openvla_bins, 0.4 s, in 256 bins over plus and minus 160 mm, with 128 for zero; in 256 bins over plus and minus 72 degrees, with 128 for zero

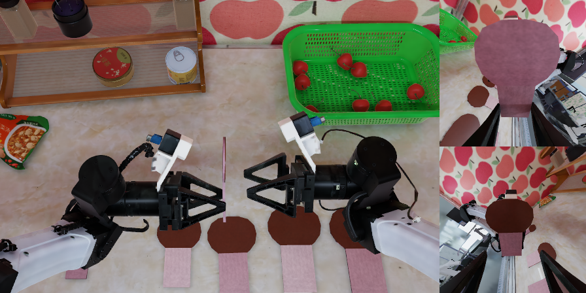R 55 59 675, -100 1 1, 1 -27 96, 84. L -5 86 678, 100 1 0, 0 27 -96, 46. Camera 848, 0 -48 -88

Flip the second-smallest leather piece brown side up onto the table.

121 127 125 129 128 129 227 128 128 127 128 128 128 98
